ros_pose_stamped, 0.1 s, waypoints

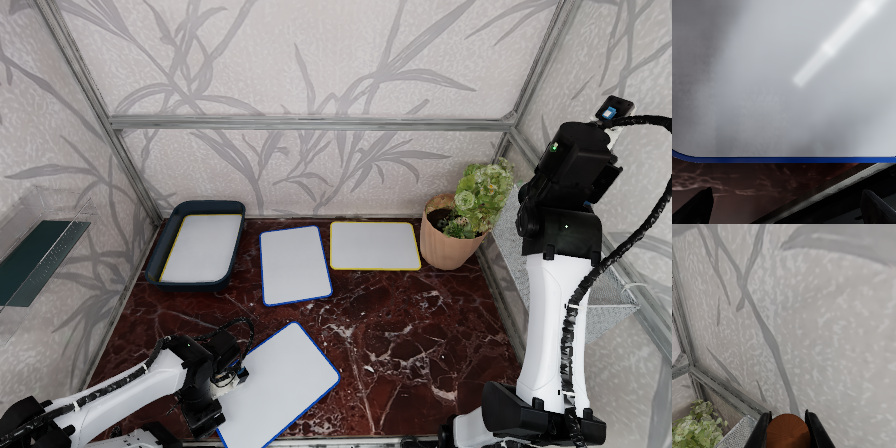R 337 -487 574, 60 -80 0, -80 -60 1, 21. L 92 253 32, -13 16 -98, -78 -62 0, 84. Camera -121 -34 888, 69 -3 -73, -2 -100 2
right_pose: {position: {x: 0.3373, y: -0.4874, z: 0.5743}, orientation: {x: 0.633, y: -0.310, z: 0.632, w: 0.320}}
right_gripper: {position: 0.0208}
left_pose: {position: {x: 0.0921, y: 0.2530, z: 0.0324}, orientation: {x: -0.895, y: 0.433, z: 0.095, w: 0.045}}
left_gripper: {position: 0.0839}

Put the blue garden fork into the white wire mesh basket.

right_pose: {position: {x: 0.3470, y: -0.4976, z: 0.5143}, orientation: {x: 0.635, y: -0.341, z: 0.612, w: 0.325}}
right_gripper: {position: 0.0053}
left_pose: {position: {x: 0.0920, y: 0.2528, z: 0.0323}, orientation: {x: -0.895, y: 0.433, z: 0.096, w: 0.044}}
left_gripper: {position: 0.0852}
